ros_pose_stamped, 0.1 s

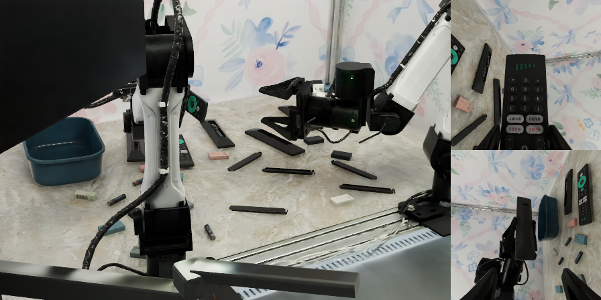R 246 -28 182, 80 60 -5, 5 -14 -99, 65. L 377 103 179, 69 -72 -13, -5 -22 98, 44. Camera -829 658 639, 80 -44 -40, -48 -88 1
right_pose: {position: {x: 0.2455, y: -0.0276, z: 0.1816}, orientation: {x: -0.668, y: 0.276, z: -0.353, w: 0.594}}
right_gripper: {position: 0.0645}
left_pose: {position: {x: 0.3770, y: 0.1029, z: 0.1793}, orientation: {x: 0.719, y: 0.215, z: 0.302, w: 0.588}}
left_gripper: {position: 0.0437}

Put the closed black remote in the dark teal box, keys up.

right_pose: {position: {x: 0.2544, y: -0.0575, z: 0.1377}, orientation: {x: -0.766, y: 0.205, z: -0.376, w: 0.480}}
right_gripper: {position: 0.0651}
left_pose: {position: {x: 0.3999, y: 0.1351, z: 0.1653}, orientation: {x: 0.795, y: 0.156, z: 0.316, w: 0.493}}
left_gripper: {position: 0.0292}
